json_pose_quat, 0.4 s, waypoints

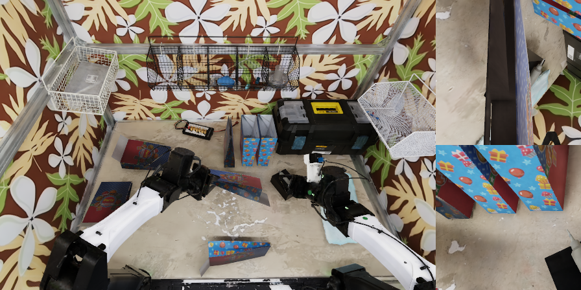R 320 -187 154, 74 43 -51, 18 -87 -46, 68. L 305 67 173, 41 -67 -62, 63 -29 72, 20. Camera -107 68 878, 62 -1 -78, -1 -100 0
{"right": {"position": [0.320, -0.187, 0.154], "rotation": [0.257, -0.870, 0.020, -0.421], "gripper": 0.068}, "left": {"position": [0.305, 0.067, 0.173], "rotation": [0.437, 0.801, 0.408, 0.031], "gripper": 0.020}}

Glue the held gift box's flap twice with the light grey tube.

{"right": {"position": [0.344, -0.206, 0.112], "rotation": [0.165, -0.893, -0.163, -0.385]}, "left": {"position": [0.303, 0.066, 0.169], "rotation": [0.375, 0.859, 0.332, -0.105], "gripper": 0.017}}
